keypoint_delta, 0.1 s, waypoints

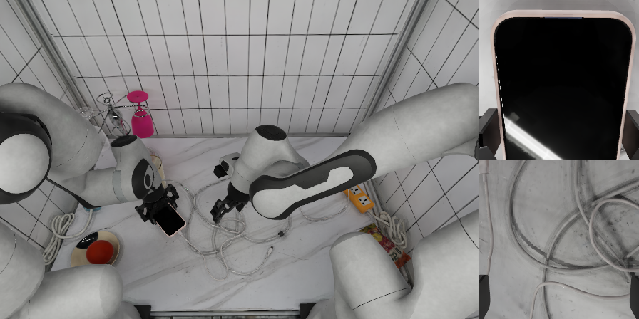R -42 739 388, -34 93 -14, 72 35 60, 85. L -267 841 444, 13 98 -14, 73 0 69, 72. Camera 892, -1 78 63, 100 1 0

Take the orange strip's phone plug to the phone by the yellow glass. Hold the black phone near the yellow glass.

R501499501501501503495498497 L485515489469500474523501533
